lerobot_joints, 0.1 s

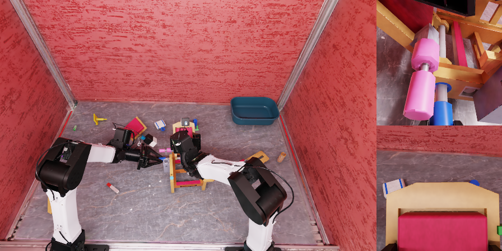R joints 40 106 61 15 30 17, 434 -51 128, 90 9 -43, 10 -99 0, 69. L joints -14 118 59 6 65 34, 356 54 54, 2 -94 -34, -96 -11 25, 18. Camera -117 -55 872, 63 -1 -78, 1 -100 2
{"right_j1.pos": 40.3, "right_j2.pos": 105.6, "right_j3.pos": 60.6, "right_j4.pos": 15.0, "right_j5.pos": 30.2, "right_j6.pos": 17.2, "right_grip.pos": 78, "left_j1.pos": -14.1, "left_j2.pos": 117.5, "left_j3.pos": 58.9, "left_j4.pos": 6.2, "left_j5.pos": 64.7, "left_j6.pos": 34.0, "left_grip.pos": 20}

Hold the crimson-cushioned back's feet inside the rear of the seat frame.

{"right_j1.pos": 39.6, "right_j2.pos": 105.7, "right_j3.pos": 59.2, "right_j4.pos": 18.0, "right_j5.pos": 27.7, "right_j6.pos": 16.2, "right_grip.pos": 66, "left_j1.pos": -14.4, "left_j2.pos": 119.1, "left_j3.pos": 64.2, "left_j4.pos": -3.4, "left_j5.pos": 64.8, "left_j6.pos": 40.0, "left_grip.pos": 15}
